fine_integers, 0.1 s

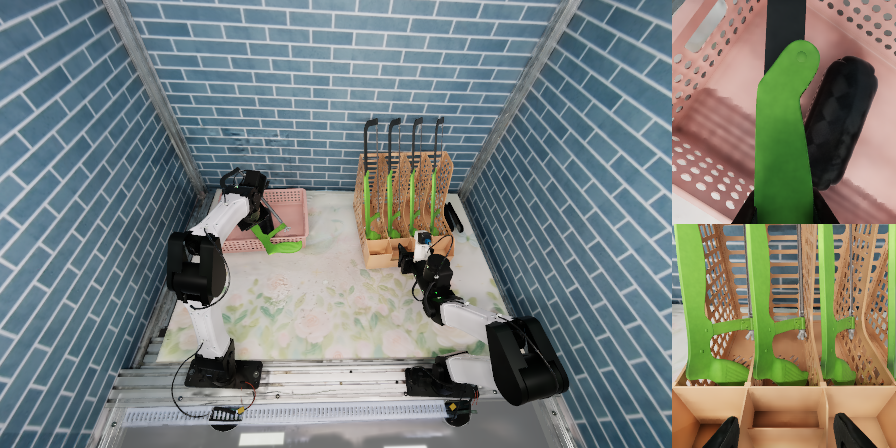R 368 -229 145, 96 15 -24, 16 -99 0, 60. L 449 309 127, 38 25 -89, 67 -74 8, 29. Camera -148 34 882, 63 -2 -78, 3 -100 5
36819,-22922,14506,-23939,-1914,-18707,6025,44940,30950,12724,-27559,-11004,-7011,2887

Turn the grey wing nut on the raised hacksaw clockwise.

36889,-19780,15760,-23794,-1759,-17605,6002,45513,31790,17222,-28099,-9981,-9854,0
